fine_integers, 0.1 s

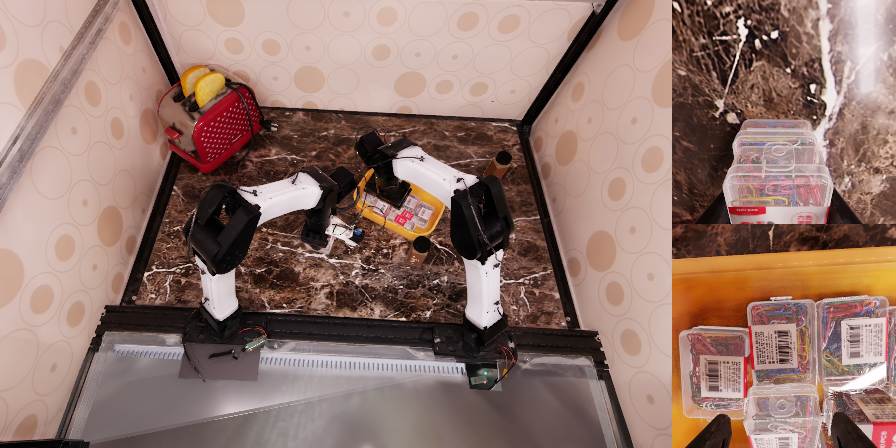R 371 -92 66, 23 -15 -96, -51 -86 1, 59. L 244 90 45, 0 1 -100, -97 25 0, 49. Camera -185 45 917, 48 0 -88, 5 -100 2
37118,-9171,6552,29178,-8027,4057,5937,24411,9027,4527,-19263,24781,77,4864

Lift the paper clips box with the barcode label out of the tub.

37025,-9085,5148,29187,-8058,4092,5872,24404,9039,4543,-19257,24782,81,3461
